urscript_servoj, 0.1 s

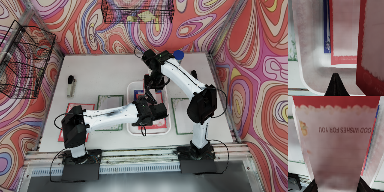R joints 33 113 108 -82 -9 31, 311 -69 178, -1 17 -98, 4 -98 -17, 49. L joints -72 106 85 -68 -18 -71, 160 -11 122, 30 6 -95, 2 -100 -6, 0. Camera -128 -10 900, 49 -3 -87, -3 -100 1
servoj([0.5793, 1.9643, 1.8918, -1.4229, -0.1556, 0.5405]) # right
rq_move(118) # right
servoj([-1.2510, 1.8425, 1.4894, -1.1807, -0.3165, -1.2425]) # left
rq_move(255) # left

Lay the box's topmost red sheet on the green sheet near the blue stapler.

servoj([0.5762, 1.9753, 1.8945, -1.4214, -0.1636, 0.5412]) # right
rq_move(130) # right
